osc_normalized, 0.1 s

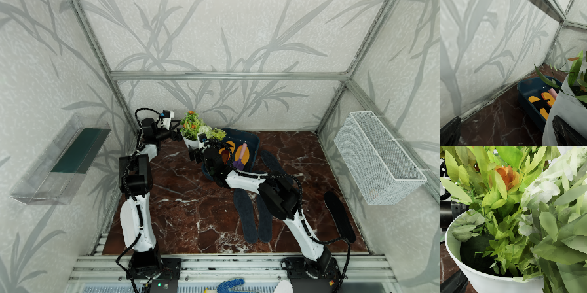R 490 151 189, 90 43 -10, 43 -90 1, 94. L 614 242 185, 60 -79 -10, -76 -61 22, 93. Camera -115 52 889, 64 0 -77, 0 -100 0

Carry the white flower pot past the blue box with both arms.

[-0.012, -0.075, 0.004, -0.007, -0.001, 0.007, -1.00, -0.018, -0.073, 0.005, 0.001, 0.002, 0.007, -0.99]
